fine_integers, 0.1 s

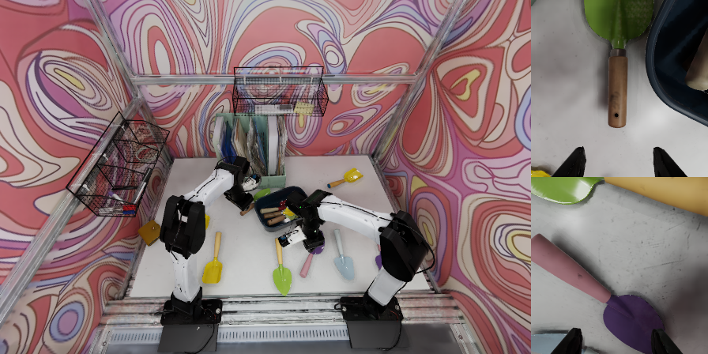R 206 -105 87, -11 -2 -99, 94 31 -11, 49. L 376 148 97, 12 -10 -99, -66 -75 0, 49. Camera -127 55 880, 64 -1 -77, -2 -100 0
20643,-10450,8711,-17973,-24795,1149,4905,37630,14767,9713,28844,-10796,2231,4944

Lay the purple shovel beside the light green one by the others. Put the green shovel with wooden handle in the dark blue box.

18504,-11298,8831,-10896,-28091,98,4928,37633,14774,9712,28849,-10797,2231,4962
